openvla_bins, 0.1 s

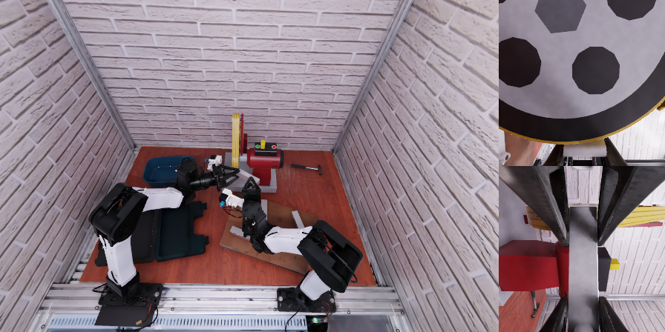R 7 64 823, 2 -77 64, 2 -64 -77, 27. L -51 31 849, 96 -19 20, 3 -65 -76, 27. Camera 887, 3 -65 -76

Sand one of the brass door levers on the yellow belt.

128 128 128 128 128 128 0 128 128 128 128 128 128 44
